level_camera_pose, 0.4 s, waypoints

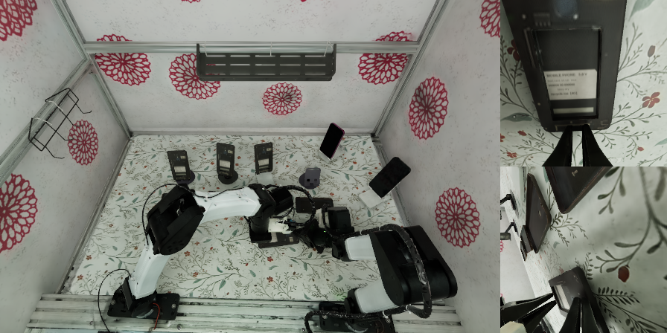R 143 848 389, -65 63 43, 53 78 -35, 1. L 12 845 375, -2 100 0, 8 1 -100, 10. Camera 867, -2 78 63, 100 2 0
R536712347435563543553578465001 L503711344498600500508501400010

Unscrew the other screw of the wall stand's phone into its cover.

R536713347436565542554576463001 L503710344497600500508500400010
